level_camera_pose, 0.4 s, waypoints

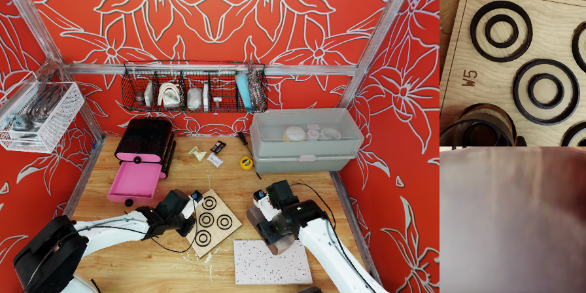R 162 741 289, -11 96 24, 86 -3 51, 65. L -110 828 359, 38 84 39, 73 -1 -68, 5. Camera 877, 0 75 66, 100 1 0
R540685322489596524586497551065 L472707340538584539573499432005

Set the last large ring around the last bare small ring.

R542689319487597520585500553024 L473706340538583540573499432000
